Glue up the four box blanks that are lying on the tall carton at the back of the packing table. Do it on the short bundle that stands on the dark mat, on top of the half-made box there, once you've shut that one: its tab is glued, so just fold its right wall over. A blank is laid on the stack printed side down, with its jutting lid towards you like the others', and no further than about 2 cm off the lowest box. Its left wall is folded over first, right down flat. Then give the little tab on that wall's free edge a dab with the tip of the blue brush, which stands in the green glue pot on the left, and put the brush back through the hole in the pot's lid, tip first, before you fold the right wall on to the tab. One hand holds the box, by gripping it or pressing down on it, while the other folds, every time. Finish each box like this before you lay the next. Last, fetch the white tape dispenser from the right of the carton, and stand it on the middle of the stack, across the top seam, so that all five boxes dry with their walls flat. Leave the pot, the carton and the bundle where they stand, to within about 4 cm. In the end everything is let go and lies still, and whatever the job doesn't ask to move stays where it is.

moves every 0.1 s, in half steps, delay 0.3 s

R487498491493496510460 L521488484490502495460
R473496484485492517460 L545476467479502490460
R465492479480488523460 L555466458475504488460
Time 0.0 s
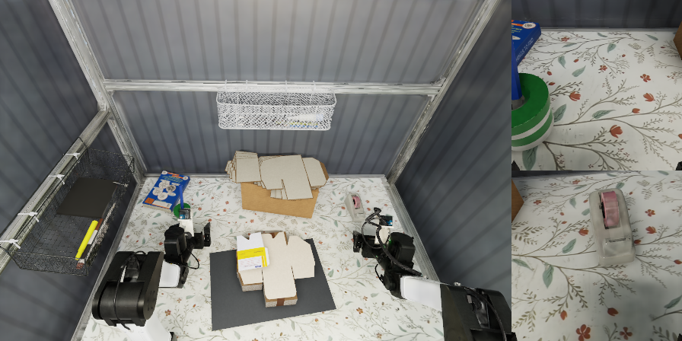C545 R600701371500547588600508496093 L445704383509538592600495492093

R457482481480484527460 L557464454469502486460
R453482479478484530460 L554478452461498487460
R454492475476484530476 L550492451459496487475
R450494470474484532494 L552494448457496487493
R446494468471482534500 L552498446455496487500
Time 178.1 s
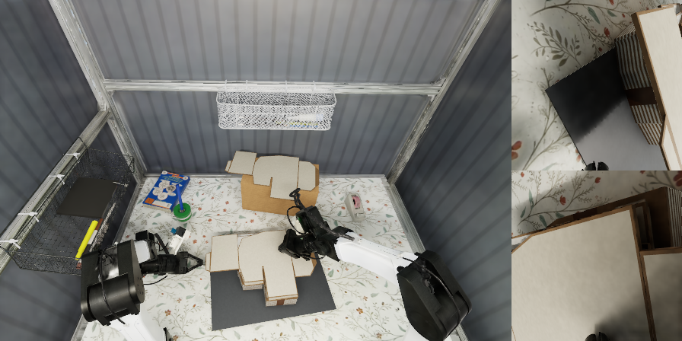C545 R521703357443578527578561487000 L454713350580553528560425471000

R506512494494502496500 L517484509508498497500
R506512494494502496500 L511480509508498497500
R506512494494502496500 L505478510508498497500
R506512494494502496500 L501478508508498497500
R506512494494502496500 L502480506508498497500
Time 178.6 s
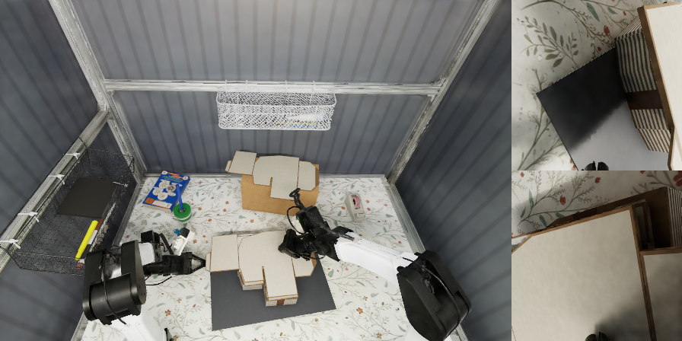C545 R521703357443578527578561487000 L457714350580553527559425472000

R506512494494502496500 L502480506508498497500
R506512494494502496500 L502480506508498497500
R506514494494502496500 L502482504506500496500
R506512494494502496500 L502488502504500496500
R506512494494502496500 L502494500
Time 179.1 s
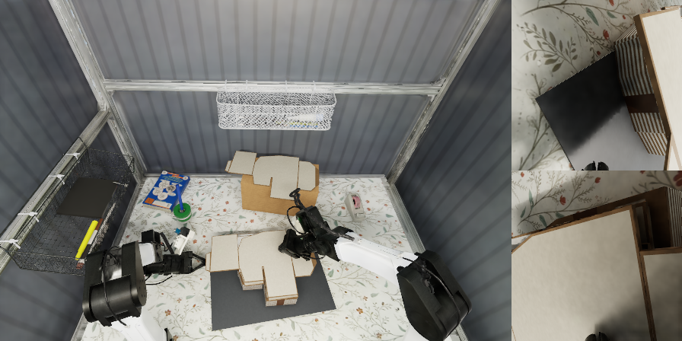C545 R521703357443578527578561487000 L457713351580553529560425471000

R506512494494502496500
R506512494494502496500
R506512494494502496500
R506512494494502496500
R506514494494502496500
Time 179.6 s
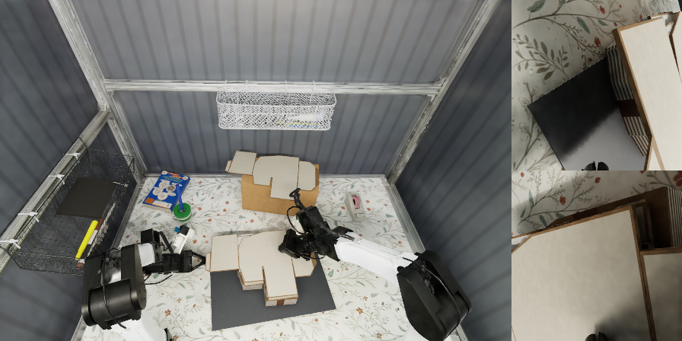C545 R521703357443578527578561487000 L458711351581551529558425470000

R506512494494502496500 L518498495
R506514494494502496500 L537496491
R506512494494502496500 L541472491
R506514494494502496500 L530450500
R506512494494502496500 L517432511
R506512494494502496500 L513426509
R506512494494502496500 L529418510495490518500
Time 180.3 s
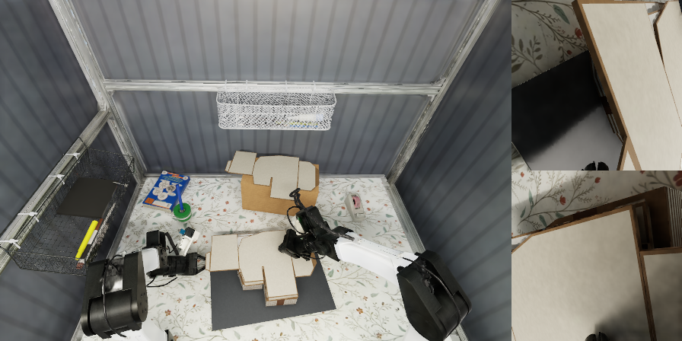C545 R521703357443578527578561487000 L464707348582550529557425468000

R506512494494502496500 L543412511494484532500
R506514494494502496500 L565420513493478544500
R506512494494502496500 L568434525490468549500
R506512494496502496500 L564472533488462549500
R506512494496502496500 L553498538488458549500
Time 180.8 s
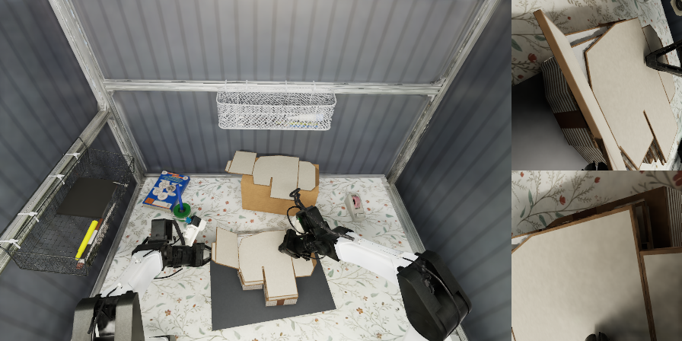C545 R521703357443578527578561486000 L474689348577556530564432464000

R504514494494502496500 L537510541493458546500
R504512494494502496500 L537524549497458542500
R506512494496502496500 L538536553503462540500
R506512494496502496500 L546542554505464540500
R506514494494502496500 L530528554510470531500
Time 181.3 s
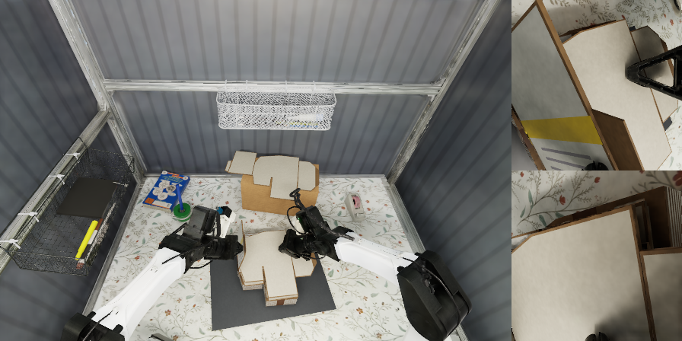C545 R521703357443578527578561486000 L492685348558575532582449473000

R506514494494502496500 L516528549514472523500
R506512494496502496500 L505532540515474517500
R504514494494502496500 L501528536515480515500
R506514494496502496500 L494538524511484511500
R506514494496502496500 L485540519509486509500
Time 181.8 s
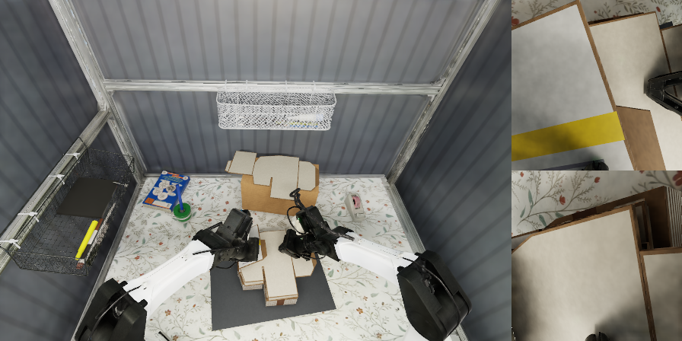C545 R521703357443578527578561486000 L500693351541584536591463482000

R506512494496502496500 L483538517510488507500
R504514494494502496500 L489522519510490505500
R504512494496502496500 L490514521512492505500
R504514494496502496500 L490510521512492505500
R504512494496502496500 L489514519512492505500
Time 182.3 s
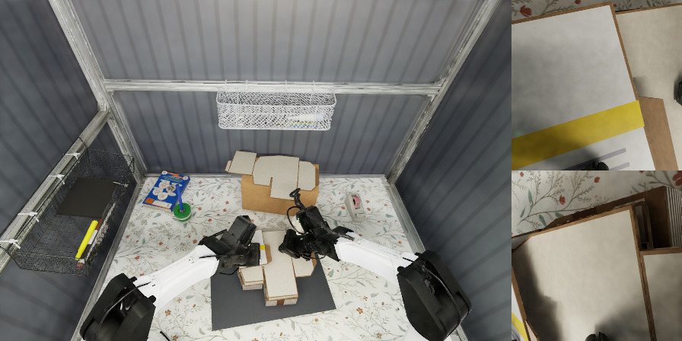C545 R521703357443578527578561486000 L499700349537586536593466485000

R506512494496502496500 L489514519512492505500
R504512494496502496500 L487516515510492505500
R504512494496502496500 L483522513508492507500
R504514494494502496500 L483524511505492508500
R506514494494502496500 L483522509503492510500
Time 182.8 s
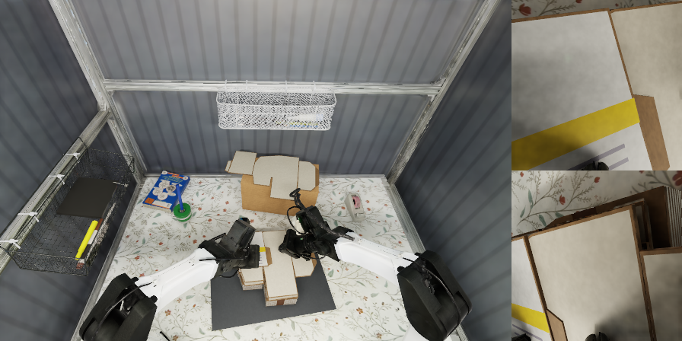C545 R521703357443578527578561486000 L499702349539584539592465484000

R504514494496502496500 L481524507501492512500
R504512494496502496500 L479524507501492512500
R504512494496502496500 L479522507501492512500
R504512494496502496500 L479522507501492512500
R504514494494502496500 L479522507501492512500
